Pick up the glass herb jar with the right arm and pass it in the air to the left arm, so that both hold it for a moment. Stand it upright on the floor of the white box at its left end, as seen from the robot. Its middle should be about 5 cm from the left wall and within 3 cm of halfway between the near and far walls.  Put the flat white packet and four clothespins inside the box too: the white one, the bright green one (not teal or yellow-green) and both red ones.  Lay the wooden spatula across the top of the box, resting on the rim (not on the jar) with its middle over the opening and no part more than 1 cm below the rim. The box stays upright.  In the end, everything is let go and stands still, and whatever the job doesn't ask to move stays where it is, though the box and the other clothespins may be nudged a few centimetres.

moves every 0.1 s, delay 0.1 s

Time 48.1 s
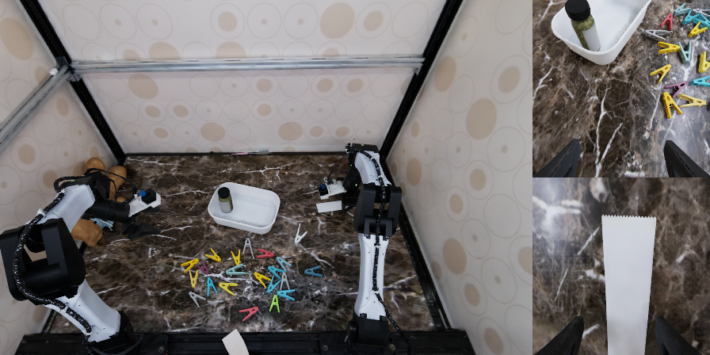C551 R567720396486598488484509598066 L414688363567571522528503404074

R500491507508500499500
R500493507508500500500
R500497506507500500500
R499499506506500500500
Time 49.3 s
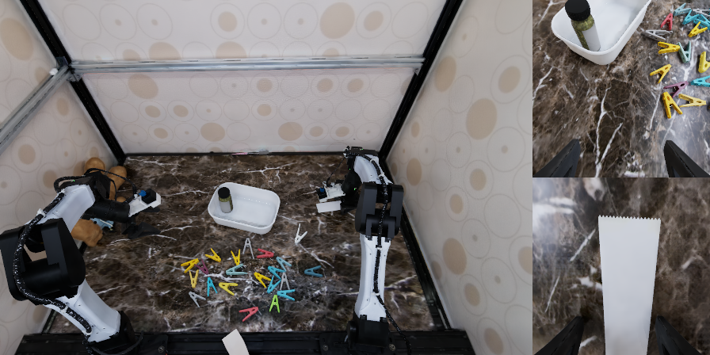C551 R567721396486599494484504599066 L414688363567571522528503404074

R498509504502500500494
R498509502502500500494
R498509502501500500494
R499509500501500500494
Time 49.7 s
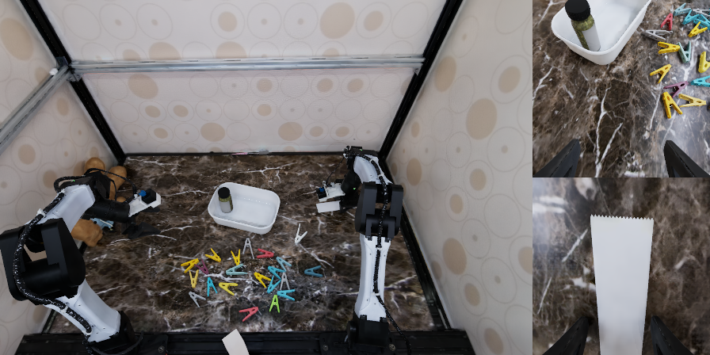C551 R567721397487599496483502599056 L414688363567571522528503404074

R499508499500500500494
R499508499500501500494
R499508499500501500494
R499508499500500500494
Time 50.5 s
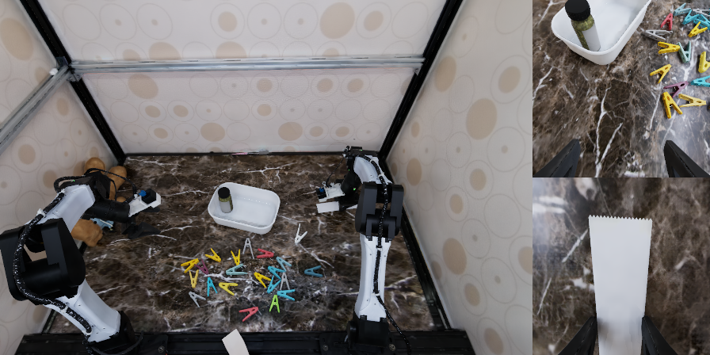C551 R566721397487599496483502599041 L414688363567571522528503404074

R499508500500500500494
R499508500500501500495
R499508501500501500507
R499508501
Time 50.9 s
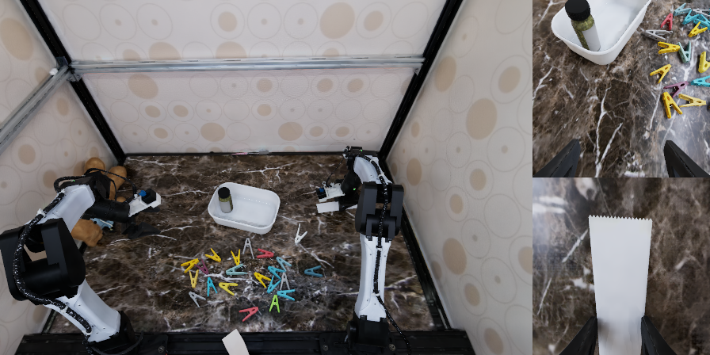C551 R566721397487599496483502599041 L414688363567571522528503404074

R499509501
R499510500
R499511501
R500500500
hold
R500499500
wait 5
R500488497 L507503496500499502500
R499477494 L514506491499498504500
R499464494500503500500 L523508484499498507500
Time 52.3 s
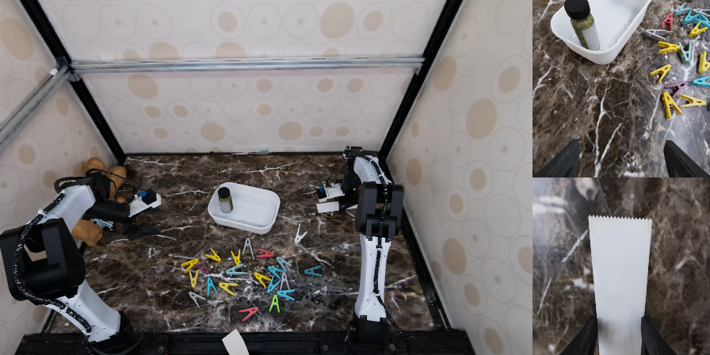C551 R566721397487599496483502599041 L416690362567571521529501404074

R499450494500507500500 L527505482500497510500
R496439499502511500500 L527503481501496512493
R492433502504514500500 L525505482501494512493
R480439500503516500500 L525507483500493512494
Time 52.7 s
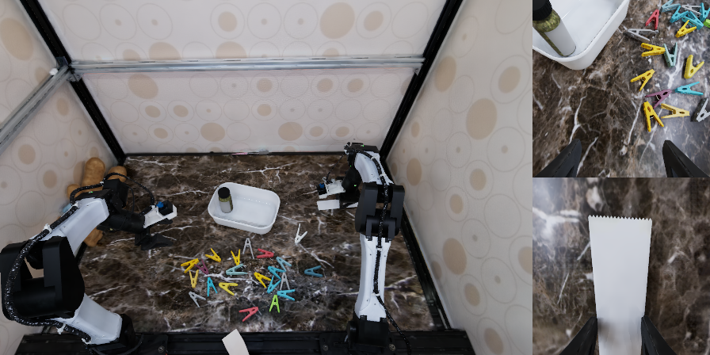C551 R566713397487599495491504599041 L428692352562577518527500404068

R470446497502518501500 L524509484500492512500
R462457493502519501500 L524508485500492512500
R459462492502519502500 L524508486501491512500
R460466492503519502500 L524507487501491512494
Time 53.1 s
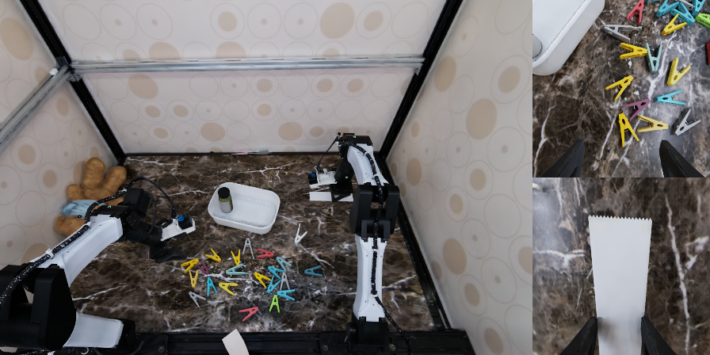C551 R554705396487599496505505600041 L439696343554583514527499404066

R461469494504519502500 L524507487502490512494
R461473495505519502500 L524507487502490512494
R460474497506519502500 L525507488502489512500
R460474499507519502500 L525506489502489511500
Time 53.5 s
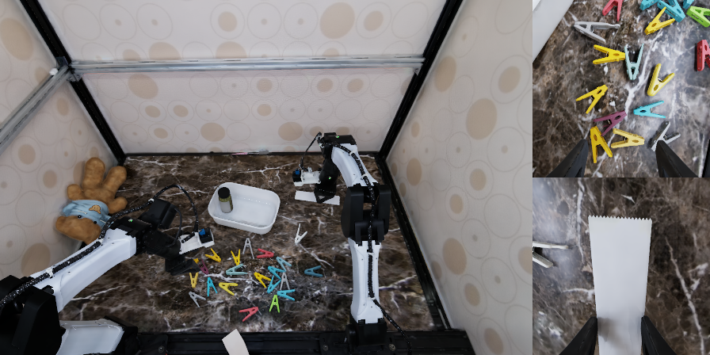C551 R541703393486599496519507598041 L450699333544589511527499404058

R461473500507519502500 L526506489503488510500
R462473500507519502500 L526507488503488510495
R463473500507519502500 L527508488503488510495
R463474499507519502500 L528508488502488510494
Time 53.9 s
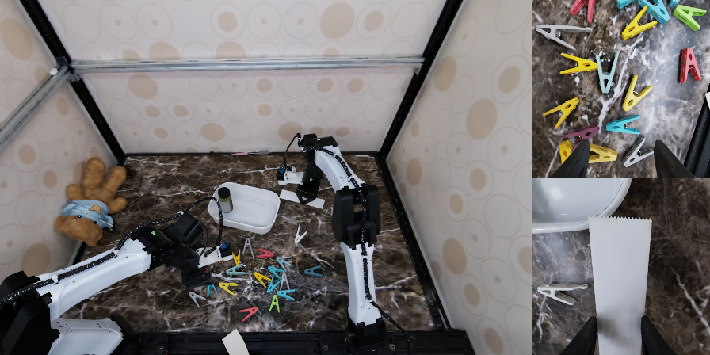C551 R527702391486599498533507594041 L460702324534594509528499404054

R463474500507519501500 L530506490503488509500
R463473500507519501500 L533501493504488507500
R463472501508519501500 L534500492504489507500
R462472502509519502500 L534501490503489507495
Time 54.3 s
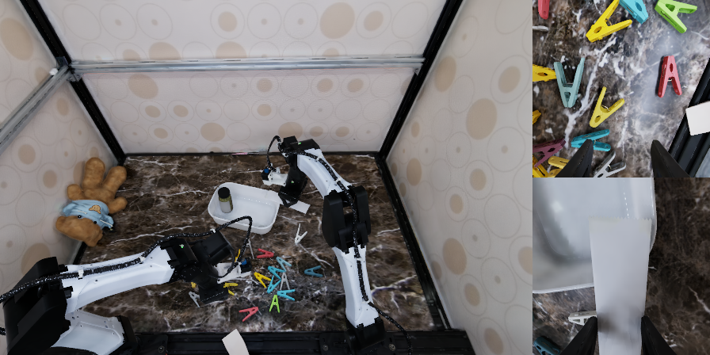C551 R513701388487599499546507588041 L470706315523597507532499405051

R461473503509519502500 L534502488503490507495
R459476504508519502500 L532502489503490507495
R458478505508519503500 L530502490503491506500
R459489504505519502500 L526500494503491505500
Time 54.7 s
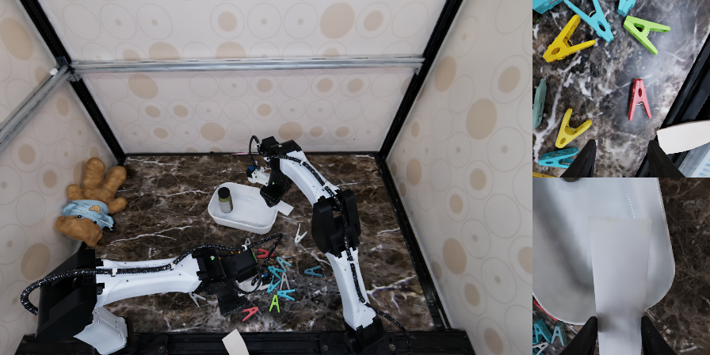C551 R501696387486599506557503582041 L480708308515599505534499406045

R462501502502519500500 L523499496504492504500
R467513504501517499500 L515497502505494503500
R472519505501515499500 L508497506505495501500
R486525505501511498500 L503496510505496500500
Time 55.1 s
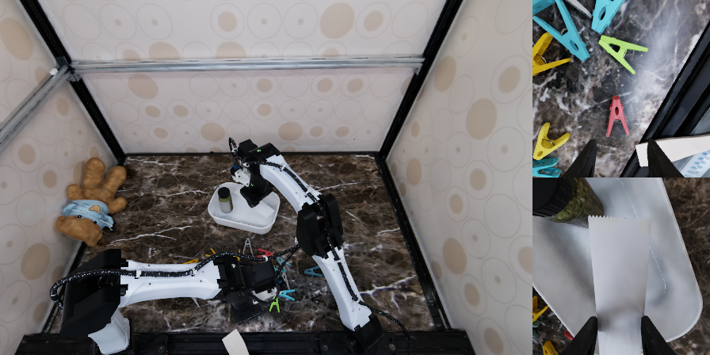C551 R485701386487599507568504573041 L486709304511599504538499407044

R495526509502508499500 L502496510505497500500
R500517511504506500500 L503496510506497500500
R500516512505504501500 L504496510506498499500
R499514512505503501500 L504496509505498499500
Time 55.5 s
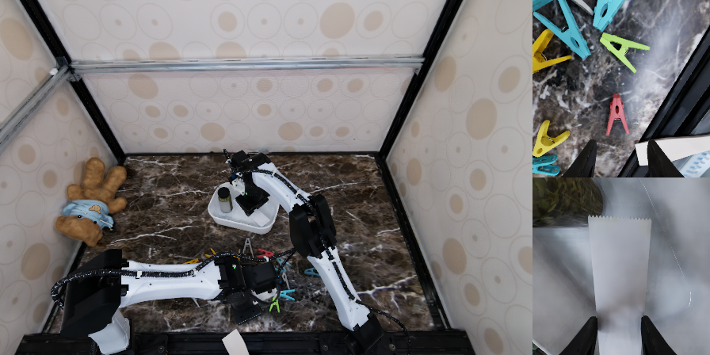C551 R485709384490599504572504569041 L486709304510599505539501408044

R499510512506502501500 L503497507503499499500
R499507512506502502500 L502498504
R499507511506502502500 L501499501
R499504511505502502500
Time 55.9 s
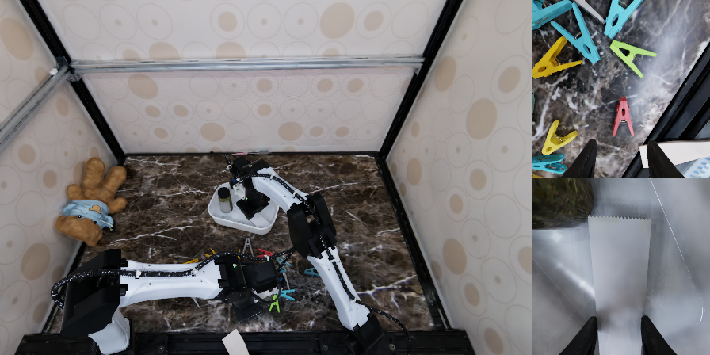C551 R485716384491599505572504569041 L486708306510599508540504408044

R499498511506501502500
R499496511506501502500
R500498509505501501500
R500497509505501501500
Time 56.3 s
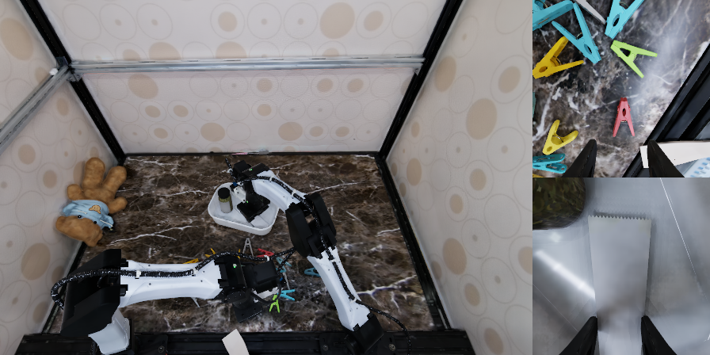C551 R485720384491599505573503569041 L486708306510599508540504408044

R500497509505501502500
R501497508505501501500
R502495507504501501500
R503494505503501501515
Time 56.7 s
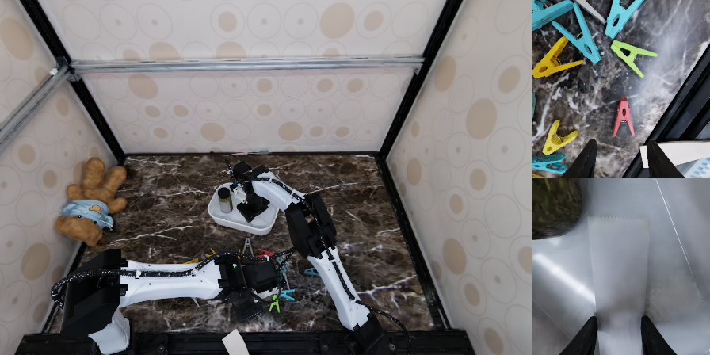C551 R484721386489599507573503569041 L486708306510599508540504408044

R503493504503501500515
R503492505503501500510
R505493505503502500500
R505493506503502500500
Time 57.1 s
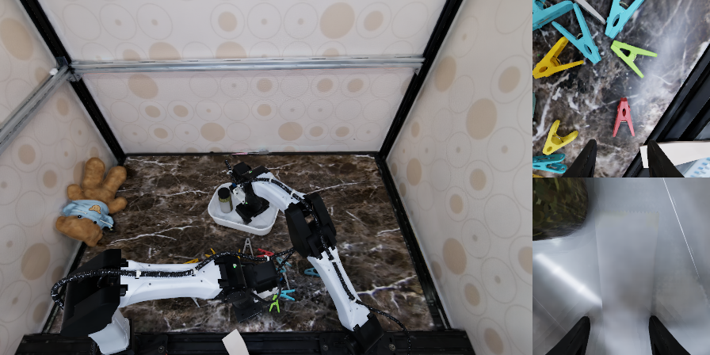C551 R484721385489599507572504569055 L486708306510599508540504408044

R504493505503501500500
R502493505
R502493504
R501493503
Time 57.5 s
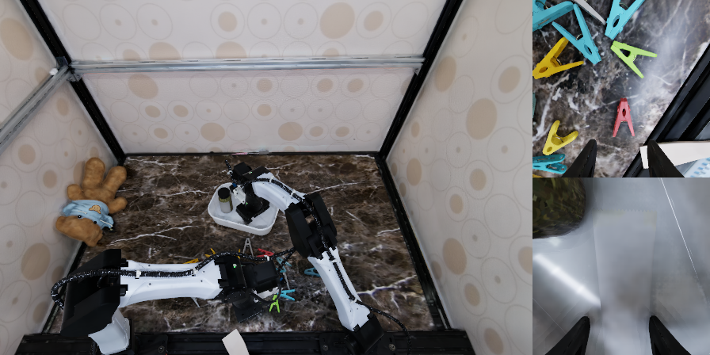C551 R484721385489599508572502569055 L486708306510599508540504408044

R500493503
R499493503
R498493502
R498493502
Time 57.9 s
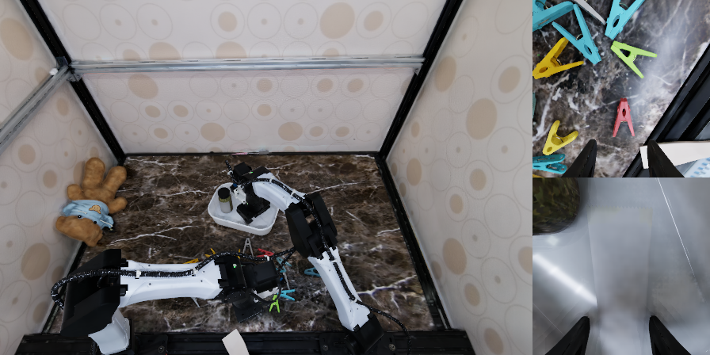C551 R485721385490599508573502569055 L486708306510599508540504408044

R498494502
R498496501
hold
hold
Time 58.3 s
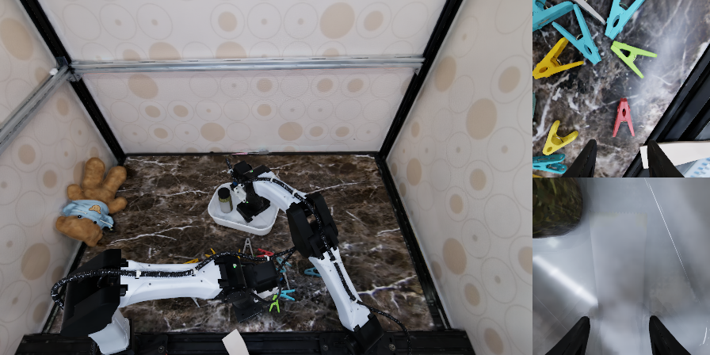C551 R485719386489599509573501569055 L486708306510599508540504408044

hold
R501490498 L502509500
R503479495 L505517500500499500500
R503466495 L504525499
R502457496 L500532498500498502500
R501454499501500501500 L497530498500498502500
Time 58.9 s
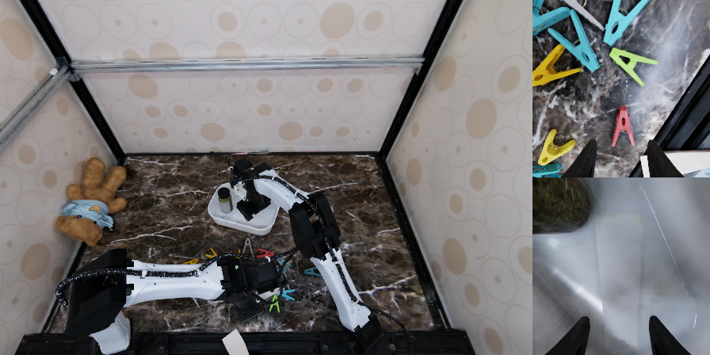C551 R485711385489599510573501569055 L487713306510599509540504409044

R502455499 L498525499
R511461495499500500500 L499520499
R519466492 L498519499
R530477488498500499500 L498515499
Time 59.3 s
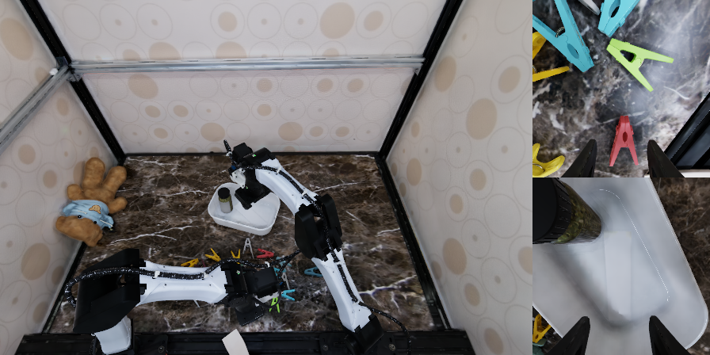C551 R485698387486598514573500568055 L487718306511599509541504409044

R535482486 L498511499
R538489484499498500500 L499508499
R535492488501497502500 L498507499
R533498489502496503500 L496507498
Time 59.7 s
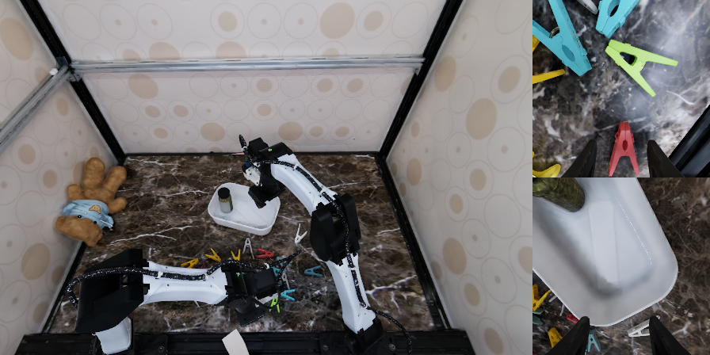C551 R500691381489599512575501566055 L487720306512599509541503409044

R532500491502496503500 L496507498
R531501491503496503500 L496504499
R531501492503496503500 L498502500
R531501491503495503500
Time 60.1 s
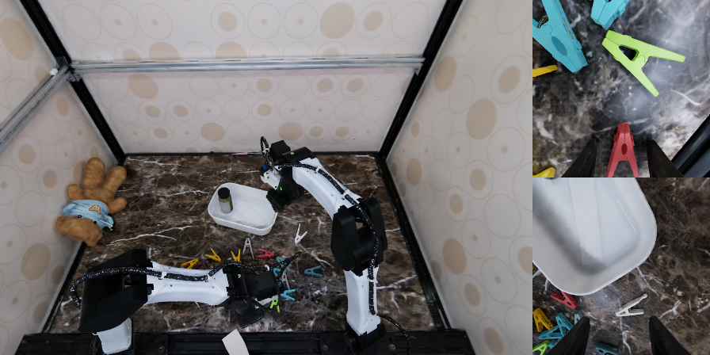C551 R513690377488598513576501565055 L486721306510599508542504409044

R531501491503495503500
R532501490502495503500
R532502489502495503500
R532502489502495503500 L500500501500500500460
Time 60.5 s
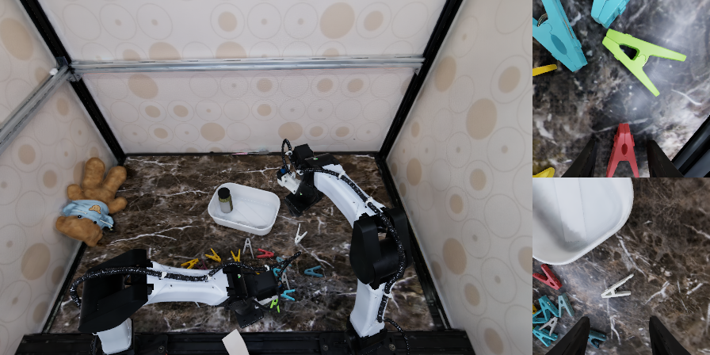C551 R527689373486598516576500565055 L486721306510599508542504409044

R531503489502494503500 L500500501500500500460
R530502489501494503500 L500500500500500500478
R527503490501494503500 L500500500500500501484
R519504492501494502500 L500500500500500501484
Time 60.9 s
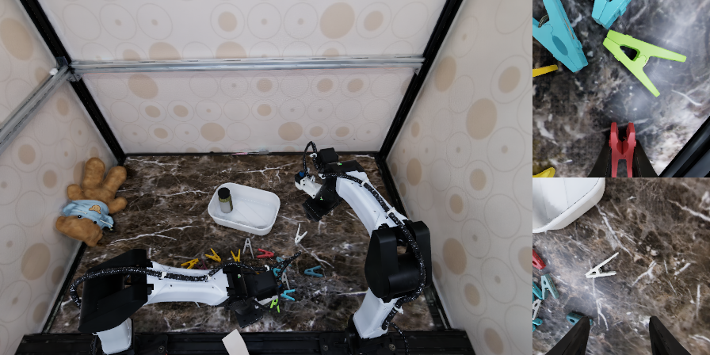C551 R538688369485597518576500565055 L486721306510599509542504409016

R514505493500494502500 L500500500500500501484
R510505494500494502500
R509505495500495503500
R509505495499495502500
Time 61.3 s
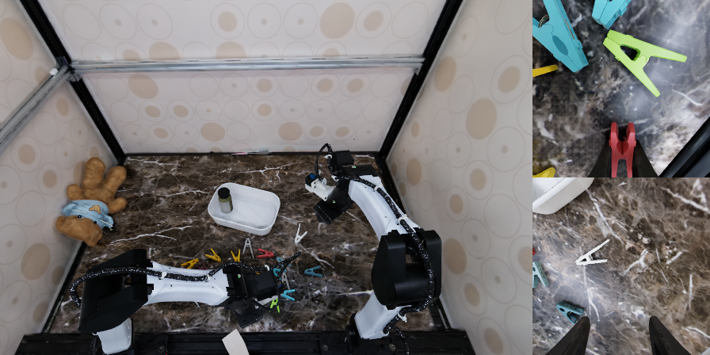C551 R545688367484597519575499566055 L486721306510599509542504409016

R505504496499495502500
R503505496499495502500
R502505495499496502500
R504505495499497503500
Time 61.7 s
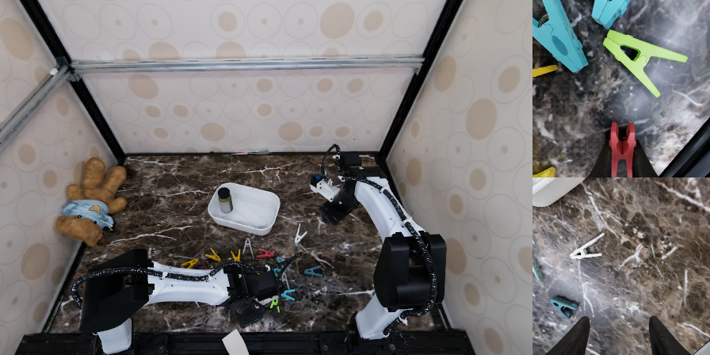C551 R548687366484597519575499567055 L486721306509599509542504409016

R504505495499497503500
R502506496498497502500
R498506497498496502500
R496506498498496502500
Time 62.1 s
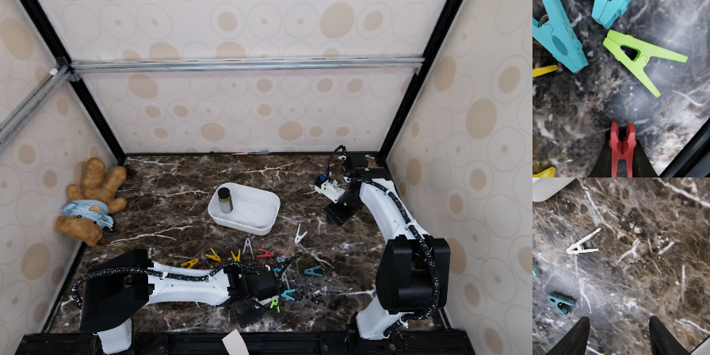C551 R551687365484597520575499566055 L486721306509599509542504409016

R496506498498496502500
R495506498498497502500
R495506498498497502500
R496506498498498502500
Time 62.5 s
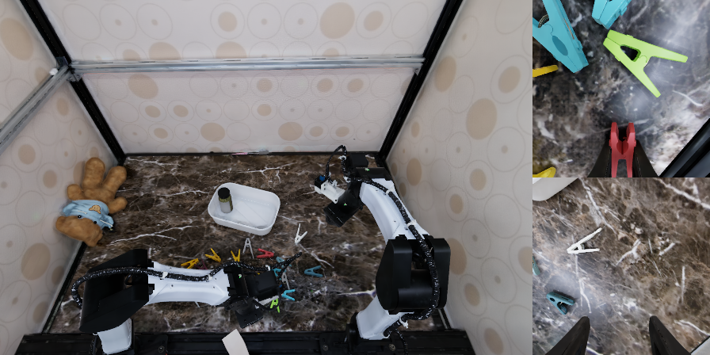C551 R550687365483597520574499568055 L486721306509599509542504409016

R497506498498498502500
R498505499
R499504499
R500504500
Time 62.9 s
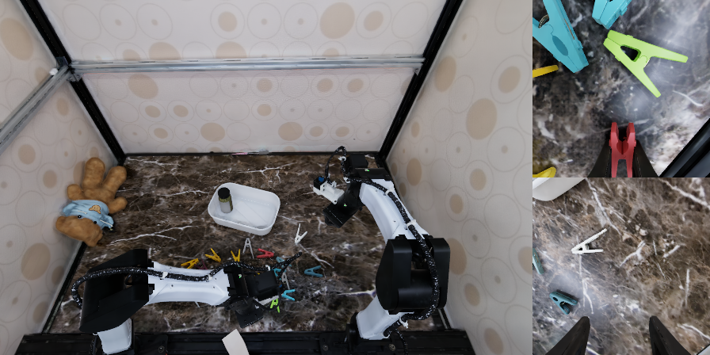C551 R549687365481596519572501569055 L486721306509599509542504409016

R501504500
R501503500
hold
hold
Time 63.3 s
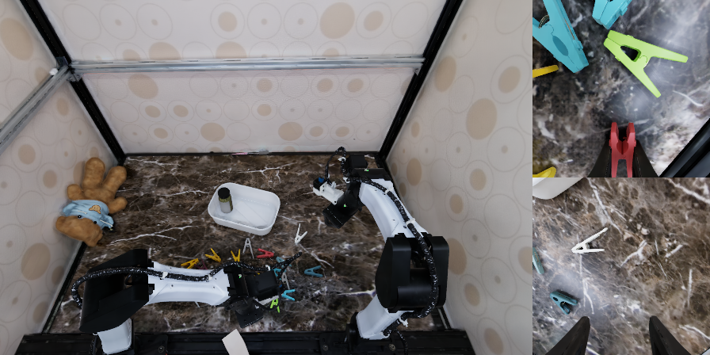C551 R550688365481597518572502569055 L486721306509599509542504409016

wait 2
L497489499
L493477498500499499490
L496463500500497498490
L500450503501495495490
L507450517502493493490
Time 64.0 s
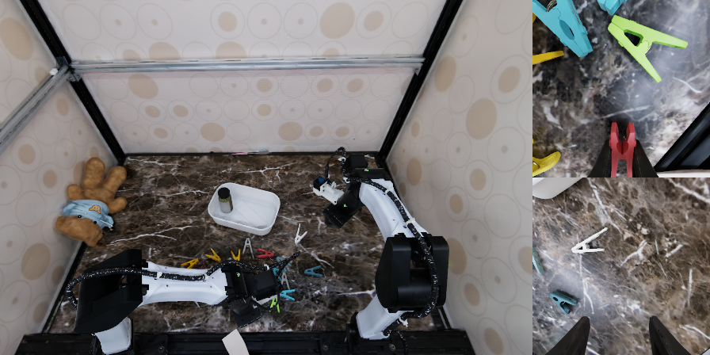C551 R550688365481597518572502569055 L485715306508599509543504410016

L507457527503491494490
L503469537502490496490
L501475541502491496490
L501480542503492497490
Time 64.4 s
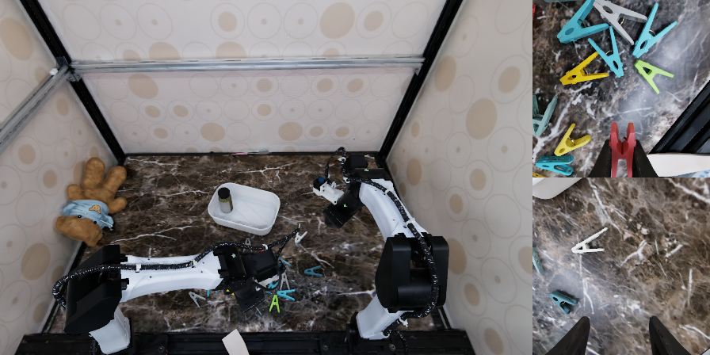C551 R550688365481597518572502569055 L488704316513598512553503415016

L502484543503494497490
R494503494500504499500 L503487542503495497490
R488506487499508499500 L503487543503496497490
R481507477499513498500 L504486543503496497490
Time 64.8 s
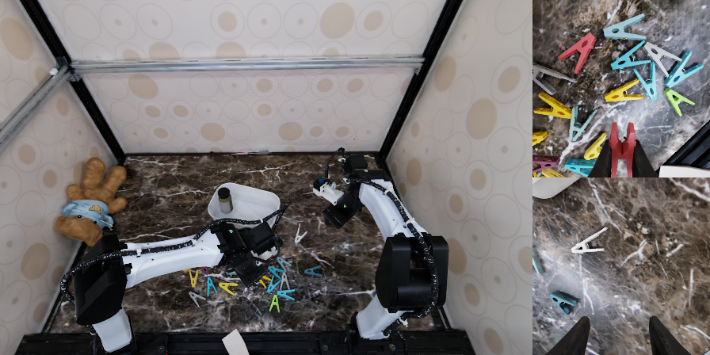C551 R549691363481597516574504567055 L488701330514598515562503421016

R476502473501516498500 L505486544503496497490
R475499473502518498500 L504486543503496497490
R476501474502521498500 L504486543503496497490
R476504474501522498495 L503486542503496497490
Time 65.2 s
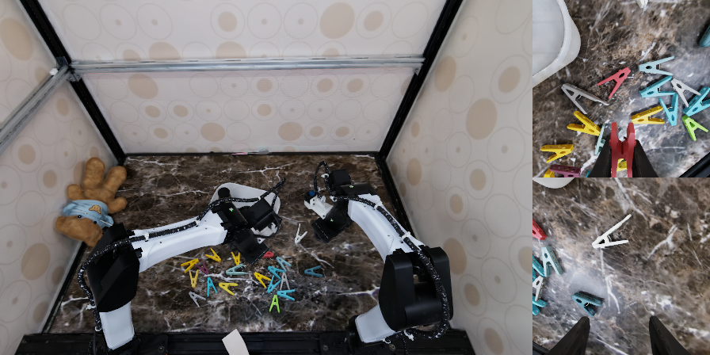C551 R540694352485598515581504559055 L490697344516597519568504427016

R476505473501523498495 L504486542504496497490
R477505473502523498500 L503486542503495497490
R477504474502523499500 L503486542503495497490
R477504474502524499500 L503486543503495497490
